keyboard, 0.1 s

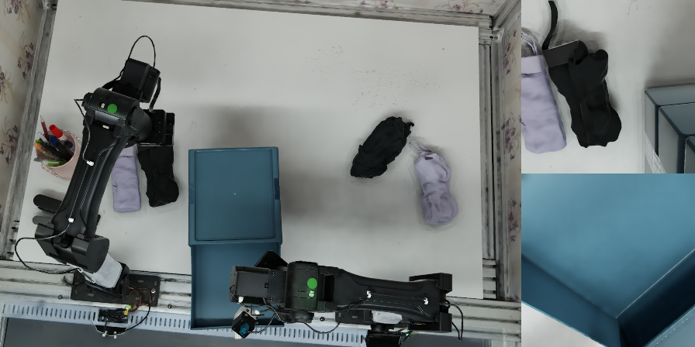R 19 1182 117, -19 95 25, -75 -31 58, 40. L -228 1206 405, 7 99 15, 100 -7 -3, 78. Camera 1455, 0 97 26, 100 0 0

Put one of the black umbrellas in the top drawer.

R> d5 w9 k1 e2 x1 L> a2 f8 w2 k1 q1 x1
